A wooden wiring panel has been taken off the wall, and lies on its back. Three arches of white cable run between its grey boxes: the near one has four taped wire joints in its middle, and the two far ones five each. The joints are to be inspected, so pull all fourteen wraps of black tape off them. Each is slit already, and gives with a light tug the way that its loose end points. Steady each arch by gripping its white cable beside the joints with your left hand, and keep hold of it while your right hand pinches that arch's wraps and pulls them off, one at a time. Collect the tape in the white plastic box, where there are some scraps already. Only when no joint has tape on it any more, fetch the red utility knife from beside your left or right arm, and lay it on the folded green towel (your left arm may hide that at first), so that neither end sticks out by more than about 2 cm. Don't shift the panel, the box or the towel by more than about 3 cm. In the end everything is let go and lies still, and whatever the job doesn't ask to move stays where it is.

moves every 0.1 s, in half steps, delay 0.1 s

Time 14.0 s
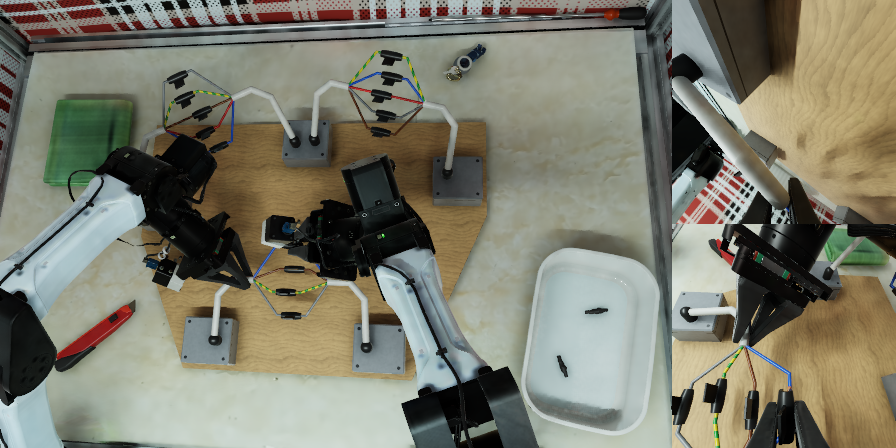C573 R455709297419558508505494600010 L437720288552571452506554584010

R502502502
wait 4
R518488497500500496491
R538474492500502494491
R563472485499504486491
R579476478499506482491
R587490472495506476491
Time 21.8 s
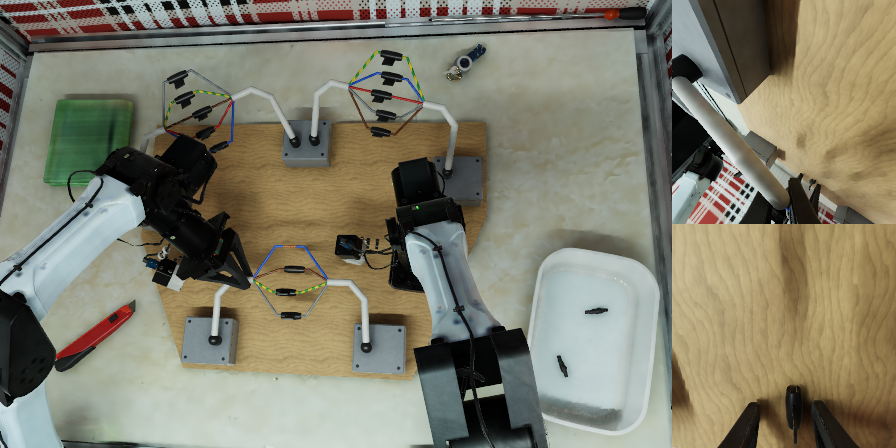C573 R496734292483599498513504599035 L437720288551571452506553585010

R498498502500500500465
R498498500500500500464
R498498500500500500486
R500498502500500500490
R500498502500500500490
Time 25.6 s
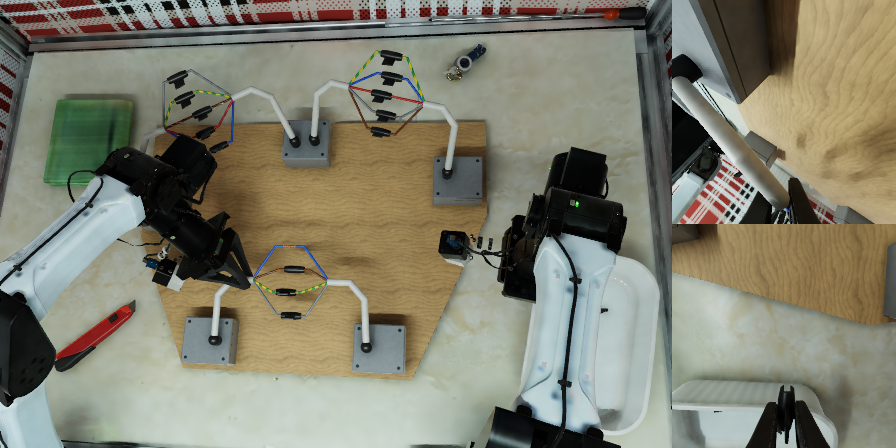C573 R533711285484599501520503598010 L437720288551571452506553585010

R577512468492496498490
R573532471490496498490
R561560477490494498490
R551580486492494498490
R541590488494496498490
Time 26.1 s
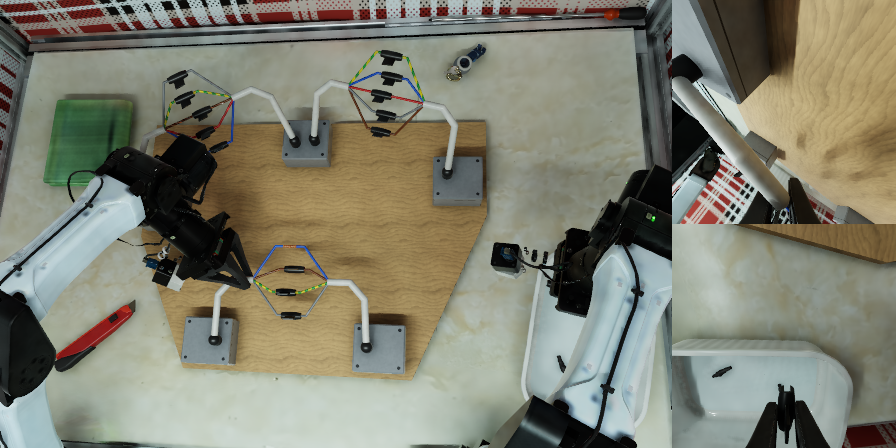C573 R548713280486599500522503598010 L437720288551571452506553585010

R530588491494496498490
R522580497494498496490
R514568499
R512562499
R508552496
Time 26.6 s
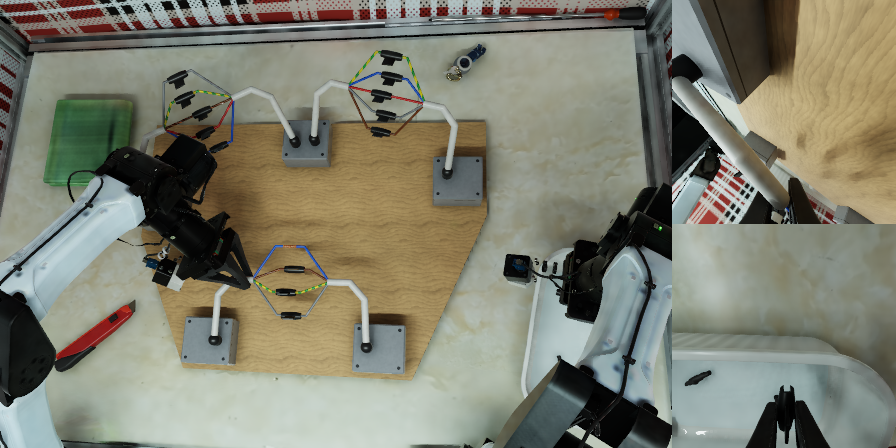C573 R553725279487599498521504598010 L437720288551571452506553585010

R506546494
R502538490494500500515
R499534488494500502515
R497530488492500502513
R497528488492500502500
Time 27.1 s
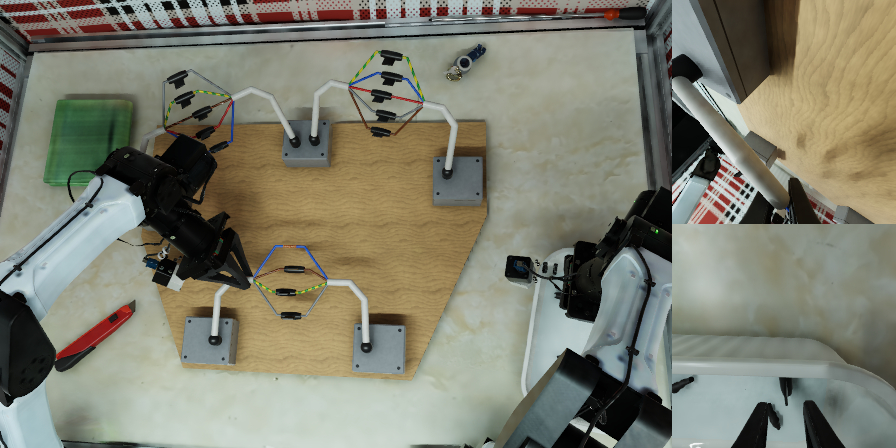C573 R554729280488599500521502598024 L437720288551571452506553585010

R489490482492500504500
R483450479494498504500
R471424477496498506500
R465408482502498506500
R431414483503496512500
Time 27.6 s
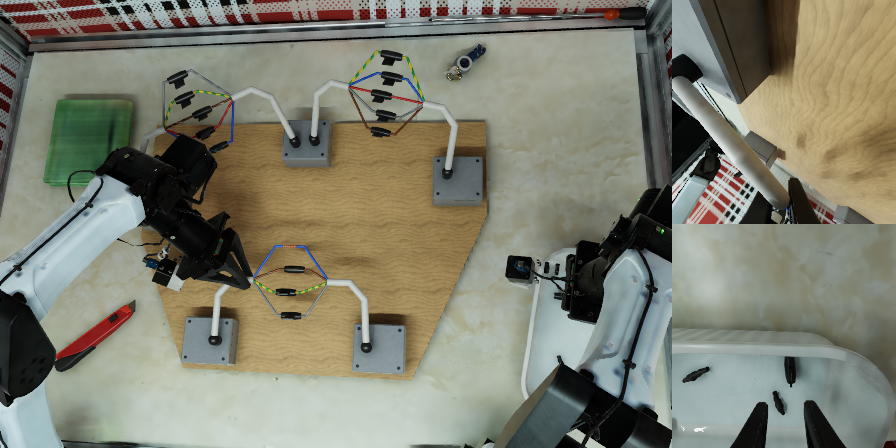C573 R553722279488599501520502598024 L437720288551571452506553585010

R399428485501494518500
R381450490499494522500
R386464495499498522500
R398476497499504520500
R400486497499504520500
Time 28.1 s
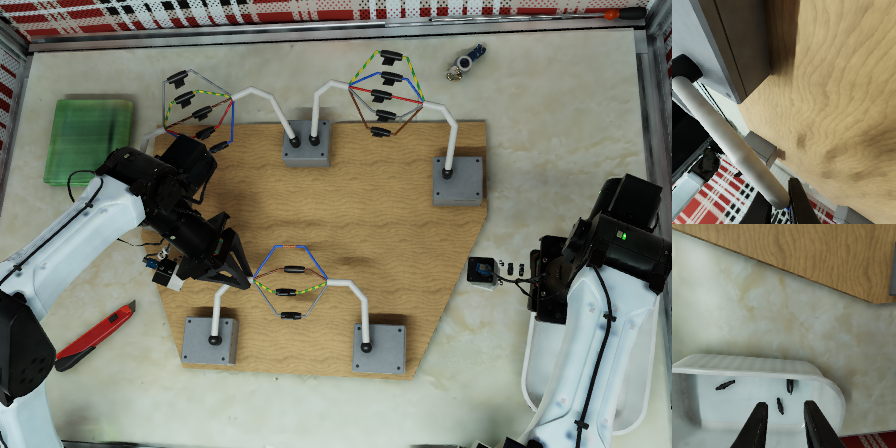C573 R537708279482598506513496599024 L437720288551571452506553585010

R398490495497504520500
R400494495497506520500
R400496497497506518500
R400498499497506518500
R402498503499506518500
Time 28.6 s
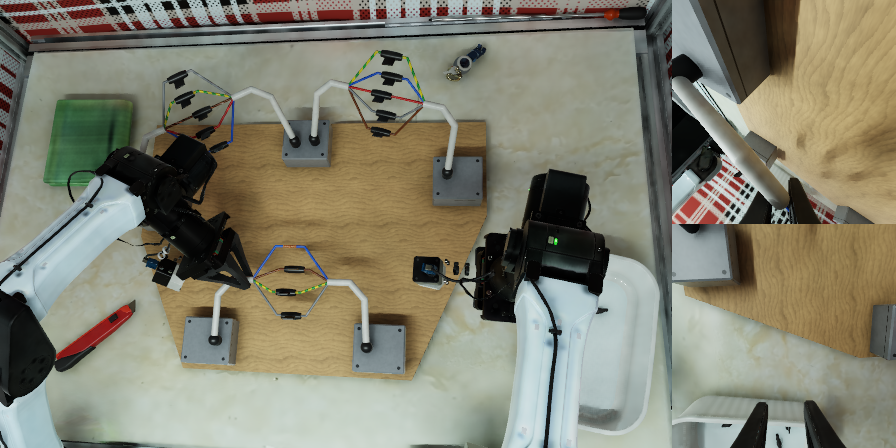C573 R519704280474596508509494599024 L437720288551571452506553585010

R404498507499506518500
R404498509501508518500
R406498510501508518500
R404498511501506518500
R404498513501506518500
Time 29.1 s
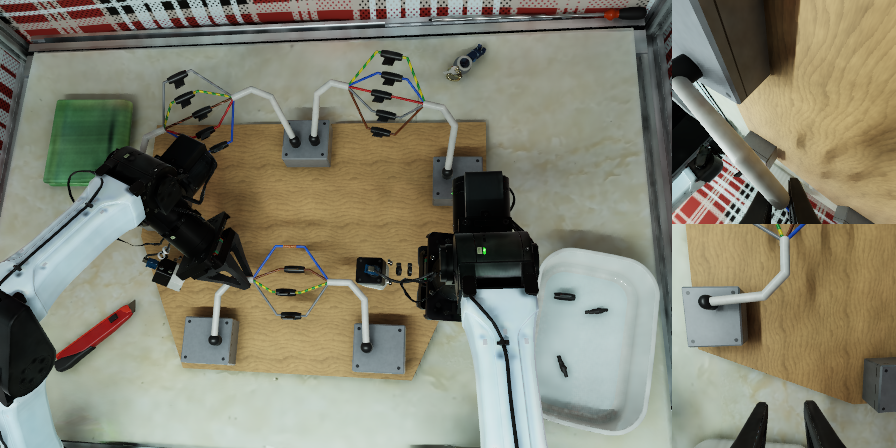C573 R501702281466594509507493600024 L437720288551571452506553585010

R404498513501506516500
R405498515503506518500
R403498517503506518500
R405498519503506518500
R403500521503506518500
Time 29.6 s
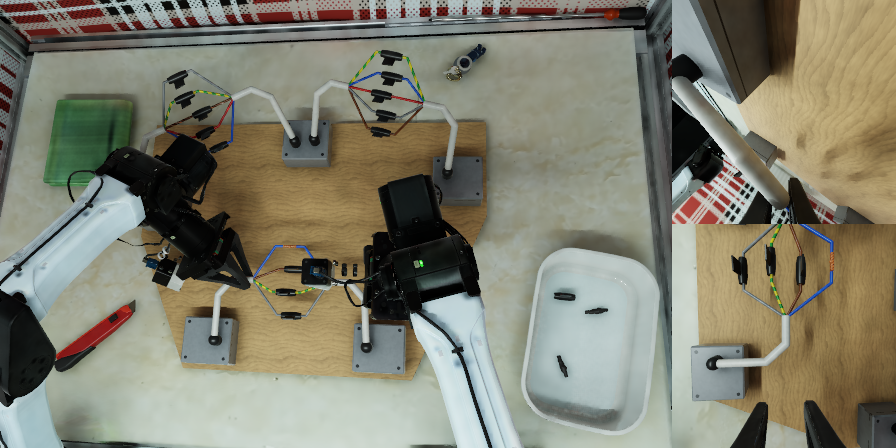C573 R483700282459591511504490599024 L437720288551571452506553585010

R401504523503506518500
R401506527503506518500
R429506525501506514500
R435508527503506514500
R439510527503504514500
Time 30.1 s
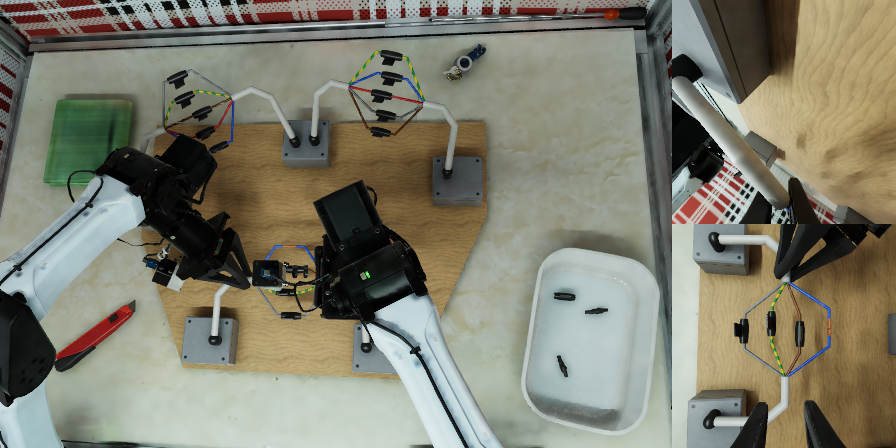C573 R468701283453588512504488599024 L437720288551571452506553585010

R435510525505502516500
R447510521503502512500
R459516520500504510500
R469524515498504508500
R471530515498502508500
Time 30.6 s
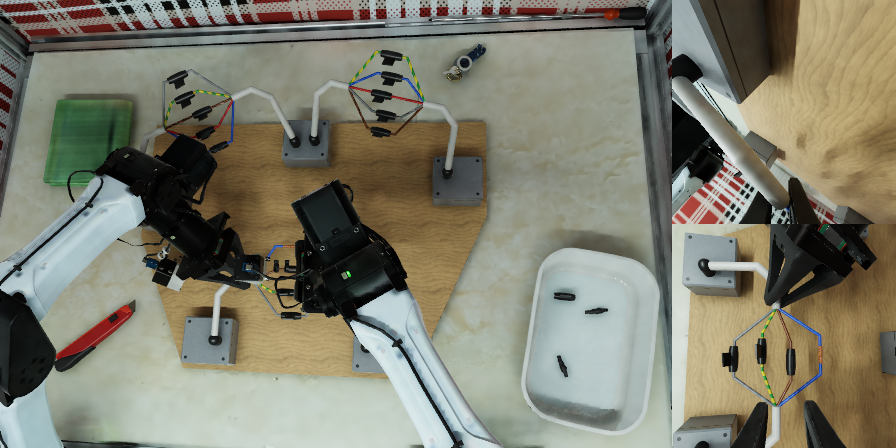C573 R461702286449585515505486599024 L437720288551571452506553585010

R473532511498502506500
R476534507
R478534507
R480534507
R482530505
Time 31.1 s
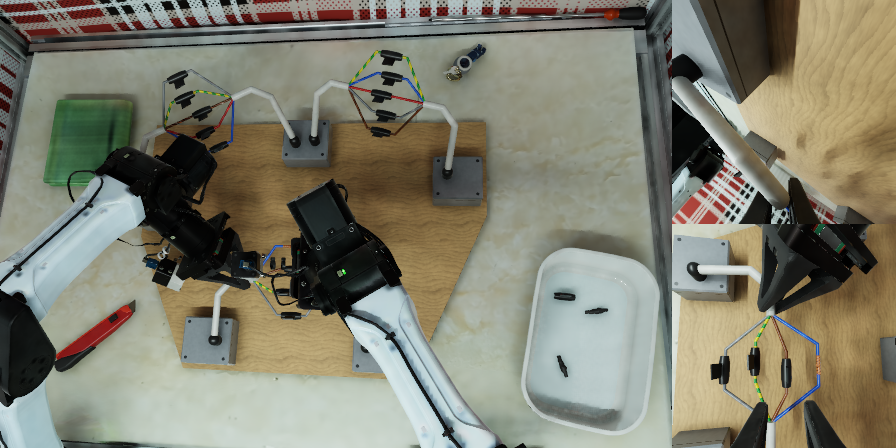C573 R459704288448584516505485599024 L437720288551571452506553585010

R482528503
R484524503
R486524503
R486522501
R488522501
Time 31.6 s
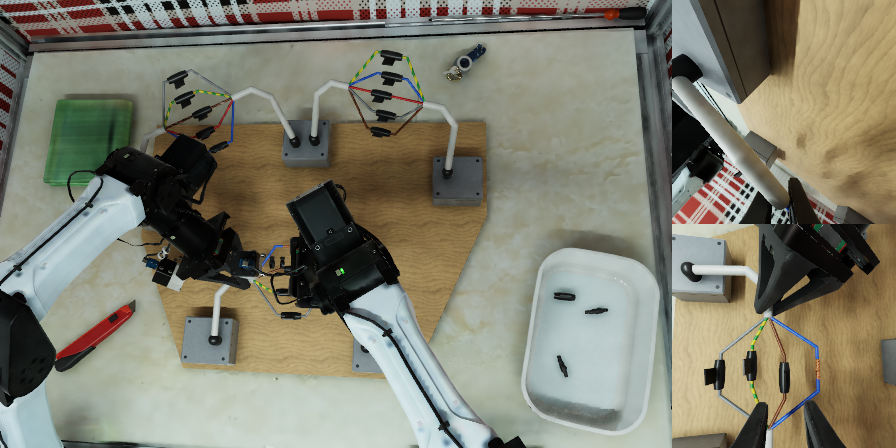C573 R458706288448584516506485599024 L437720288551571452506553585010

R488522501
R488522501
R490518498
R492508498
R494500500
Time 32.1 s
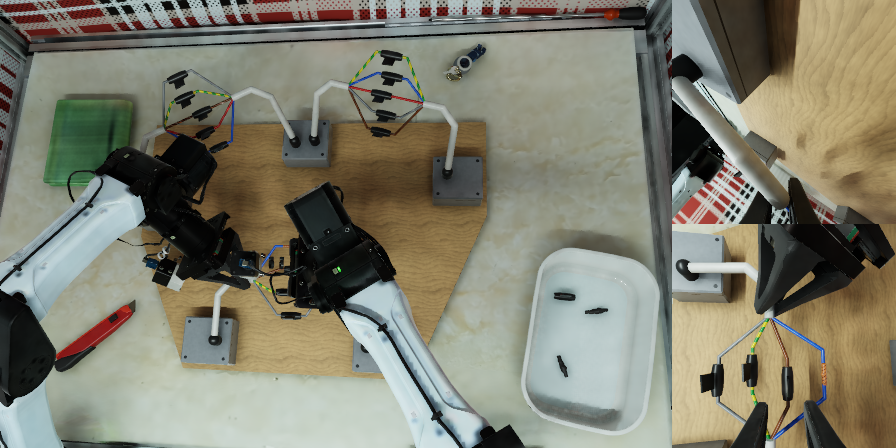C573 R457709288448584515506487599024 L437720288551571452506553585010

hold
hold
hold
hold
R498516500
R494528502
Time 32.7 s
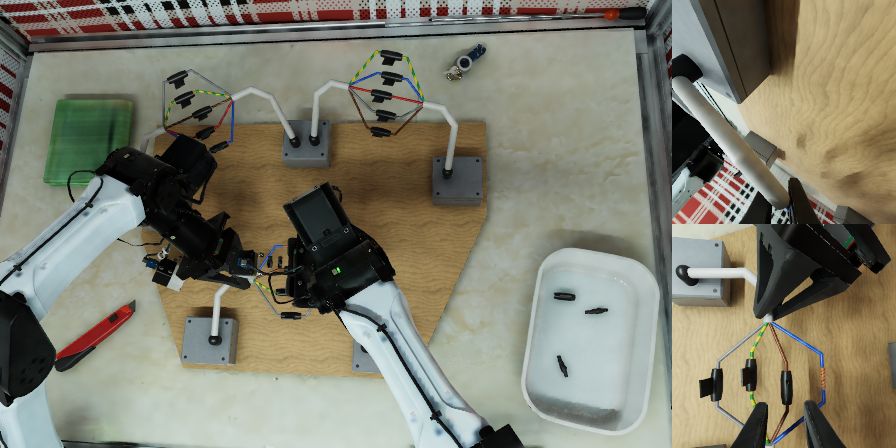C573 R456708288447583515507486599024 L437720288551571452506553585010

R492536504
R490534508
R491526512
R491522514
R491518512
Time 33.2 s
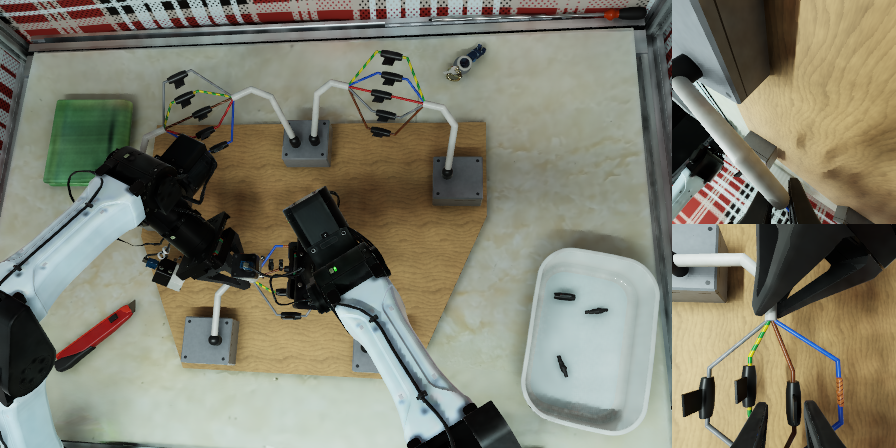C573 R455715288447584513506488599024 L437720288551571452506553585010

R492516510
R496510508
R498504508
R500500506502500500476
R500500504502500500476
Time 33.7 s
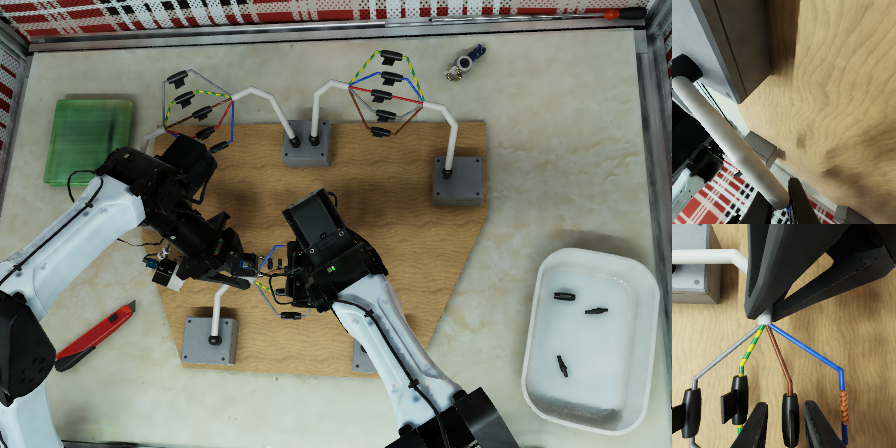C573 R454718290447583515506487599017 L437720288551571452506553585010

R502500500500500500491
R502502498500500500491
R502502498500500500491
R502496498501498516491
R502492498502494532491
R500488494502492546491
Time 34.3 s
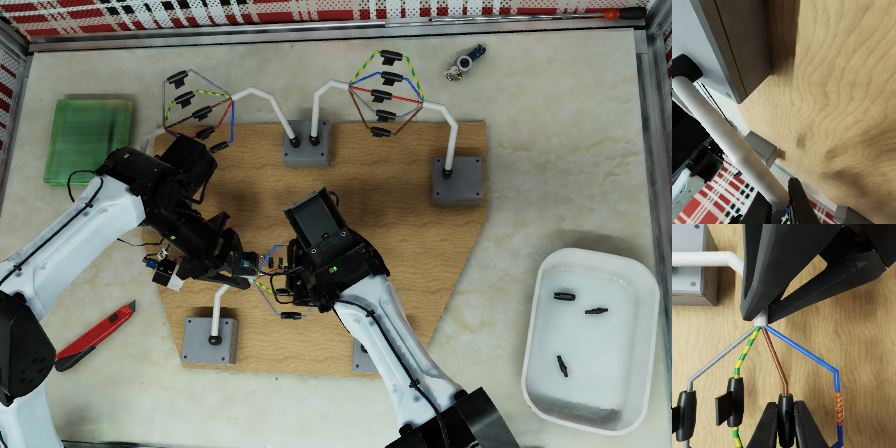C573 R453718290444581515507486599010 L437720288551571452506553585010

R500484492502490552491
R502480492504490550491
R504474490504490548491
R513464487503492528491
R523456485500496508491
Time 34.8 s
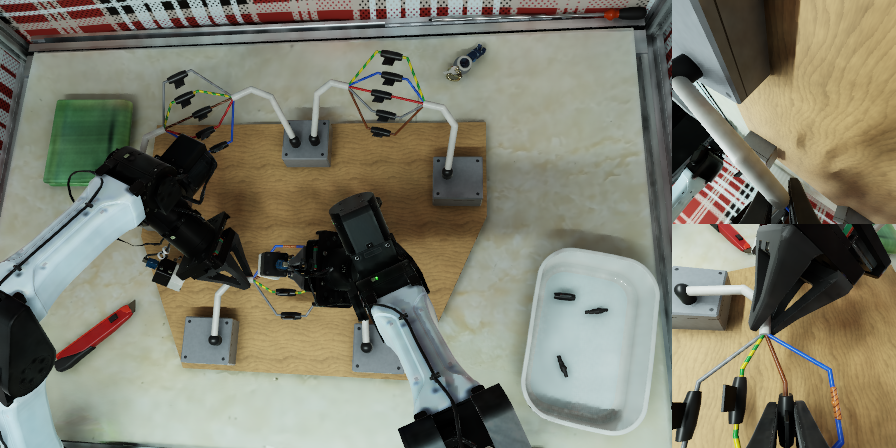C573 R454717290421560514507486599010 L437720288551571452506553585010

R519460485
R511466485
R504476496
R502478504
R500474508508498502491
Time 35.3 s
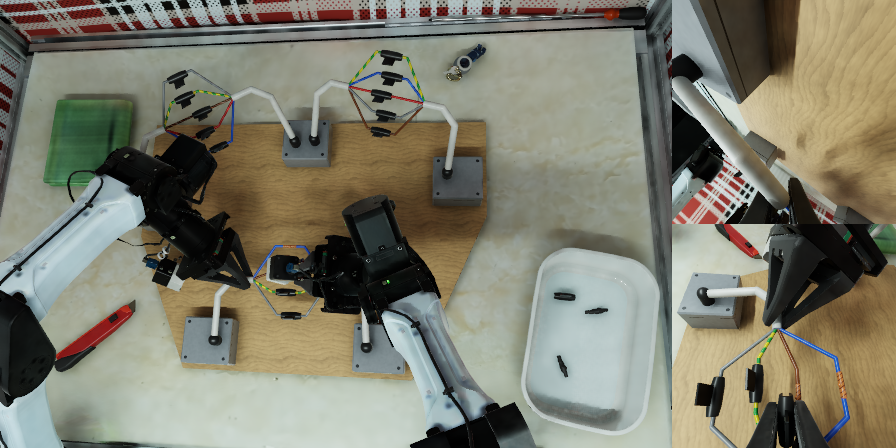C573 R456715287421560511507490599010 L437720288551571452506553585010

R500472510508498504491
R498474510508498504491
R500480508506498504491
R500490504
hold
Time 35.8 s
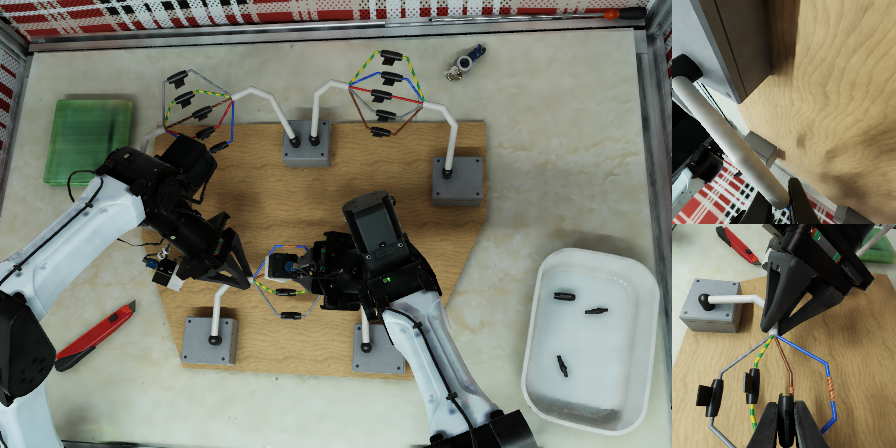C573 R456711288420559512506488599010 L437720288551571452506553585010

hold
hold
R518486497500502498491
R536470490500504494491
R559466487499508488491
